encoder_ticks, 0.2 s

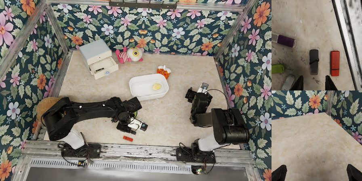R joints 3 83 14 52 21 8, 354 -353 98, 90 -32 -31, -34 -94 1, 92. L joints -58 86 50 -45 12 50, 118 56 55, -9 -23 -97, -94 34 1, 34. Camera -197 30 944, 54 0 -84, 4 -100 2
2078,2997,2210,2637,2288,2134,92,1391,3025,2621,1536,2185,2618,34

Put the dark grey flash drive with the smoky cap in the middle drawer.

2078,2997,2210,2637,2288,2134,92,1389,3028,2619,1541,2186,2617,34
